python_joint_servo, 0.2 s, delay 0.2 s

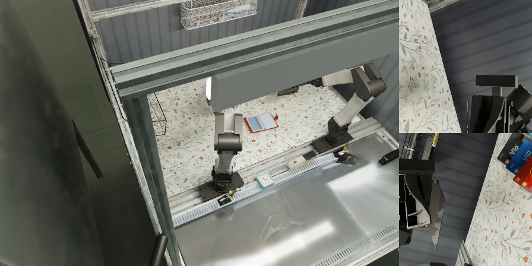R joints 1 82 36 16 -74 43, 254 -129 177, 22 97 -14, 27 -19 -94, 16. L joints -26 81 40 30 38 -63, 282 14 218, 43 -89 -14, -26 -27 93, 0. Camera -483 624 1173, 55 -24 -80, -40 -91 0
right.servo_j([0.016, 1.428, 0.622, 0.273, -1.298, 0.745])
right.gripper.move(0.016)
left.servo_j([-0.462, 1.415, 0.703, 0.531, 0.657, -1.099])
left.gripper.move(0.000)

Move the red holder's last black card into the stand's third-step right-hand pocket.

right.servo_j([0.084, 1.495, 0.839, -0.431, -1.212, -0.070])
right.gripper.move(0.014)
left.servo_j([-0.366, 1.553, 1.036, 0.029, 0.680, -0.555])
